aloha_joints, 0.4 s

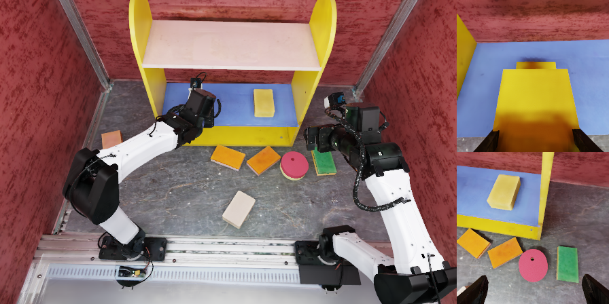R joints 10 55 65 -50 -3 0, 279 -248 291, 74 16 -65, 21 -98 -1, 90. L joints -35 90 69 -20 -29 -22, 404 117 218, 82 2 -58, 1 -100 -1, 58. Camera -191 22 923, 53 -1 -85, 2 -100 2
[-0.607, 1.575, 1.211, -0.346, -0.502, -0.391, 0.64, 0.174, 0.964, 1.132, -0.867, -0.046, -0.005, 0.99]

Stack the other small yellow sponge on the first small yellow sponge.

[-0.544, 1.681, 1.314, -0.312, -0.423, -0.331, 0.52, 0.174, 0.964, 1.132, -0.867, -0.046, -0.005, 1.00]
